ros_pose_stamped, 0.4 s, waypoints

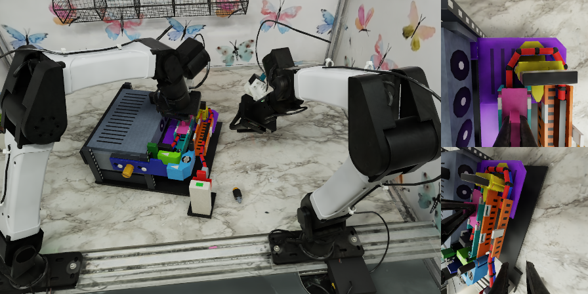R 282 -164 135, 32 58 -75, 6 -80 -60, 21. L 346 -32 123, 35 -9 -93, -26 -97 0, 10. Camera -307 -70 685, 69 -6 -72, -10 -100 -1
right_pose: {position: {x: 0.2822, y: -0.1644, z: 0.1354}, orientation: {x: -0.935, y: 0.024, z: -0.163, w: 0.314}}
right_gripper: {position: 0.0213}
left_pose: {position: {x: 0.3455, y: -0.0317, z: 0.1231}, orientation: {x: 0.975, y: -0.127, z: 0.182, w: 0.024}}
left_gripper: {position: 0.0098}

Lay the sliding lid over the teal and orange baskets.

right_pose: {position: {x: 0.2823, y: -0.1644, z: 0.1354}, orientation: {x: -0.935, y: 0.024, z: -0.163, w: 0.314}}
right_gripper: {position: 0.0210}
left_pose: {position: {x: 0.3320, y: -0.0272, z: 0.1189}, orientation: {x: 0.978, y: -0.135, z: 0.162, w: 0.013}}
left_gripper: {position: 0.0000}
